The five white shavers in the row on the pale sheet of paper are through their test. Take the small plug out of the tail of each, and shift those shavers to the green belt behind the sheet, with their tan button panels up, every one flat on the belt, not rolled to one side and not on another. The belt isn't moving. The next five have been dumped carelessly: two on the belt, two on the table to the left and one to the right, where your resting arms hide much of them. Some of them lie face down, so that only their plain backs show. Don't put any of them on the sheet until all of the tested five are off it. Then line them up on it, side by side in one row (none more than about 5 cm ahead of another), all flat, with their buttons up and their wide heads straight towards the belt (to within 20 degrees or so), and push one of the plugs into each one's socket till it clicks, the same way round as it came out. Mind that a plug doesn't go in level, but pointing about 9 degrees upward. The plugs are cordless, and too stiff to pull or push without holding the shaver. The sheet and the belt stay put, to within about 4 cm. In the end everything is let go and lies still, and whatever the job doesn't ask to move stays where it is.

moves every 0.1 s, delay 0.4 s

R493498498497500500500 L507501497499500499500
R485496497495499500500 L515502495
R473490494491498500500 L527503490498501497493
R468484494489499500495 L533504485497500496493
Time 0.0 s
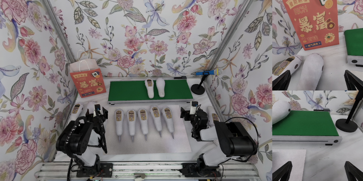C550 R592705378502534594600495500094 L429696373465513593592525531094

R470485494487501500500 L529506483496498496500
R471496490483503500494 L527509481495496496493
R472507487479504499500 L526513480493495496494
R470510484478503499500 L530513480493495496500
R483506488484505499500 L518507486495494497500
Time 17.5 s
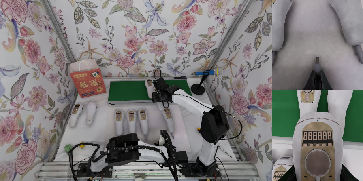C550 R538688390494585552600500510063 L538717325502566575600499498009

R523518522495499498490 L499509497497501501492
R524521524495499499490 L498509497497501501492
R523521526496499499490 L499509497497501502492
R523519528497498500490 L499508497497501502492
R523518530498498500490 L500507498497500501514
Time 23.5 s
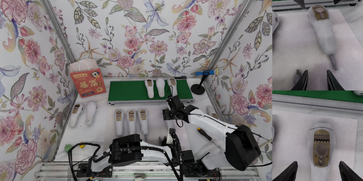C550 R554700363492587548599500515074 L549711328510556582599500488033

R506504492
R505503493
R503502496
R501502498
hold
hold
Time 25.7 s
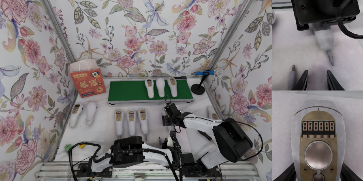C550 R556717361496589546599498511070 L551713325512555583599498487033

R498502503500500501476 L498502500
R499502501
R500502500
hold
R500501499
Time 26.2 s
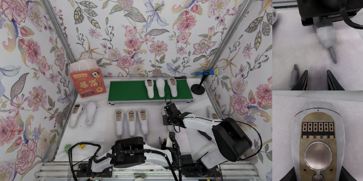C550 R555718362496588548599499511059 L549716326510554584599500488033

R499501499499502500490
R498500499499505500490
R496500499499509500490
R496500499499512500490
R496500498498514500490
R497500496497514500490
R498500495497514500490
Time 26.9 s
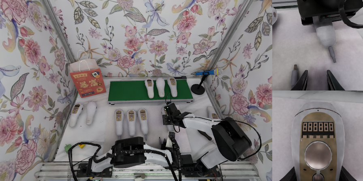C550 R555718363496587549600499509059 L549716326510553584599500488033

R499500494497513499490
R501500493497509499490 L500499504
R503500493496506498490 L501499509
R504500492496503498490 L502500514
R505500492496502498490 L502500518
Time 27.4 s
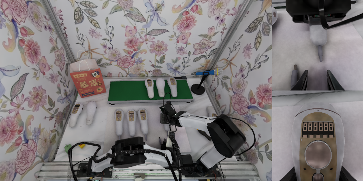C550 R552718365502586550600500495059 L549716326510553584599500488033

R505500492496502497490 L502500520
R505500492496501497490 L503500515
R505500493496501497490 L505502510
R505501494497500497490 L505504507
R504501495498500498490 L504507507
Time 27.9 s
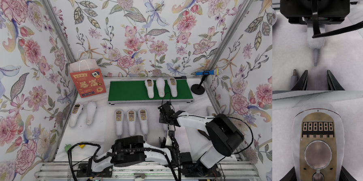C550 R551717365504586550599501489059 L549716328510553584599500488033

R503501496 L503509508
R503501496 L503510506
R503501496 L503512504
R502501497 L502512502
R502501497 L502512501497501501500
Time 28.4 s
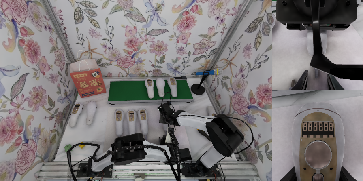C550 R552717364506587549599500488059 L549716333510552585599500488033

R502501497 L501511501497501501500
R502500497 L501510501497501501500
R501500498 L502510501
R501501498 L501510501497501501500
L501509501
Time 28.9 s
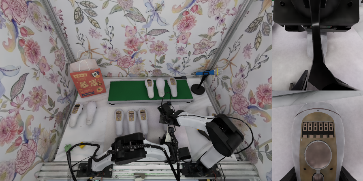C550 R552717364506587549599499488059 L550717334511551585599499488033

L502506500
L502503499
hold
hold
hold
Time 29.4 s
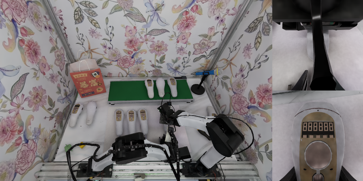C550 R552717363507588548599498489059 L549718334510553584599500488033

hold
L501498501
L501498503
L501498504
L501498505
L501499504501500500467
L501499503500500500467
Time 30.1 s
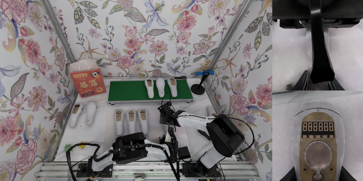C550 R552717363507588548599498489059 L550719334511554584599500487033

L501499502500500500487
L501499501500500500492
L501499502500500500492
L501499501500500499492
L501499501
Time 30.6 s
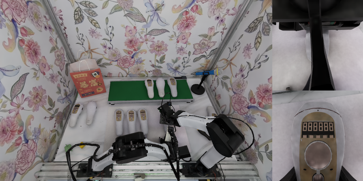C550 R552717363507588548599498489059 L550719335511554584599500487009

L501499501
L501499501
L501499501
R499497507502501501490 L501499495
R498494513504501501490 L501499489499500500492
R497490519507502502490 L500500483
R497487525509502502490 L500500478498501500492
R497485530511503503490 L499500475
R496482535513503503490 L498500471498503502492
R496480538514504504490 L498500470498503503492
R495479538514503504490 L498499475499503502492
R496466537510502502490 L495498485
R497455537506500501490 L495498490
